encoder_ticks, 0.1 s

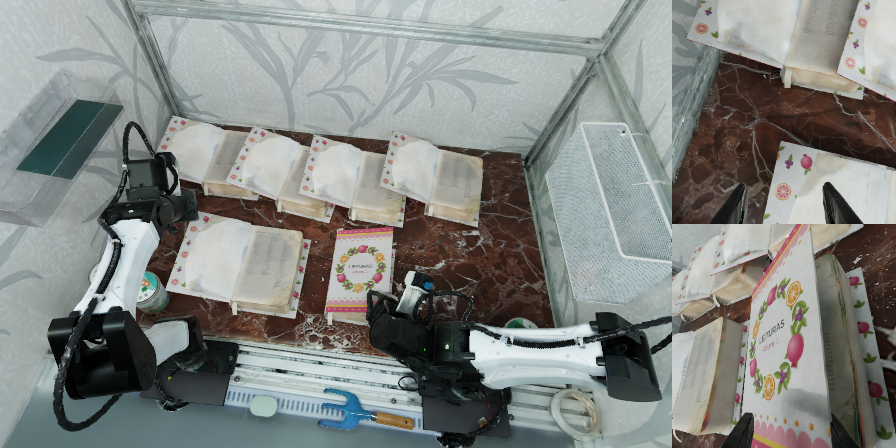R joints 84 50 19 -17 47 85, 141 -103 114, 76 37 -53, -4 -79 -61, 44. L joints 13 63 49 -35 -1 0, 300 370 184, 64 14 -76, 21 -98 0, 45. Camera -183 -19 918, 54 3 -84, 9 -100 2
3004,2617,2264,1851,2578,3020,44,2194,2761,2605,1650,2037,2047,45

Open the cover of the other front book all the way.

2983,2576,2186,1951,2551,3028,44,2194,2761,2605,1650,2037,2047,44
